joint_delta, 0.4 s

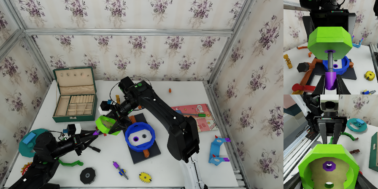R joints 37 121 117 -74 -57 -72, 259 76 227, -41 74 -53, 88 47 -4, 77. L joints -8 50 11 35 55 2, 226 135 194, 46 -89 -5, -89 -46 3, 17. Camera -113 -62 867, 65 -1 -76, 0 -100 2

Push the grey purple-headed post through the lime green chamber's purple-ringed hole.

R500500500500500500459 L487506507503486497483
